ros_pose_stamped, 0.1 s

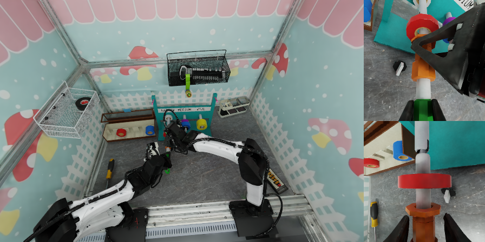R 337 89 154, 51 41 -76, -4 -87 -50, 43. L 258 99 149, 81 -35 -47, -5 -84 54, 21. Camera -96 34 852, 64 -3 -77, -7 -100 -1
right_pose: {position: {x: 0.3367, y: 0.0889, z: 0.1541}, orientation: {x: -0.933, y: 0.086, z: -0.250, w: 0.244}}
right_gripper: {position: 0.0434}
left_pose: {position: {x: 0.2578, y: 0.0990, z: 0.1495}, orientation: {x: 0.852, y: 0.108, z: 0.440, w: 0.262}}
left_gripper: {position: 0.0209}

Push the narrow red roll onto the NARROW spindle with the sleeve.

right_pose: {position: {x: 0.3368, y: 0.0899, z: 0.1564}, orientation: {x: -0.931, y: 0.087, z: -0.251, w: 0.248}}
right_gripper: {position: 0.0444}
left_gripper: {position: 0.0000}
